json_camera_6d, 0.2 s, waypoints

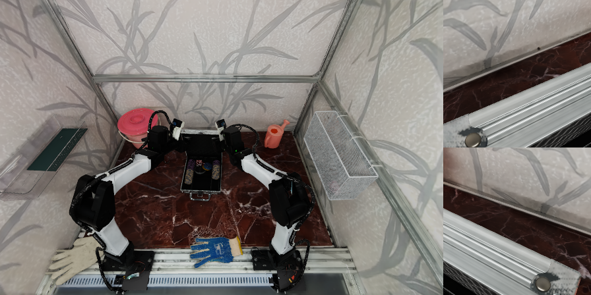R -15 -46 904, -41 -35 84, 89 -34 29, 57. L -181 -51 905, 45 -36 82, 87 38 -31, 60. Camera 886, 0 -64 -77
{"right": {"position": [-0.015, -0.046, 0.904], "rotation": [-0.186, -0.870, -0.456, 0.894, -0.343, 0.290], "gripper": 0.057}, "left": {"position": [-0.181, -0.051, 0.905], "rotation": [0.196, -0.854, -0.481, 0.874, 0.375, -0.310], "gripper": 0.060}}

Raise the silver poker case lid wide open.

{"right": {"position": [-0.030, -0.041, 0.908], "rotation": [-0.211, -0.868, -0.449, 0.858, -0.385, 0.341], "gripper": 0.056}, "left": {"position": [-0.170, -0.046, 0.908], "rotation": [0.227, -0.857, -0.462, 0.837, 0.415, -0.358], "gripper": 0.060}}
